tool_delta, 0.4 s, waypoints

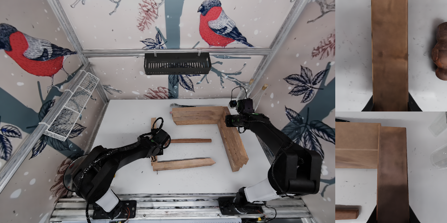R 374 657 472, 3 83 56, 100 -5 3, 30. L -86 764 338, -9 92 39, 99 7 7, 34. Camera 798, 0 77 64, 100 1 0

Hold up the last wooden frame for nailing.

R490501509500500500523 L504501500498501499466
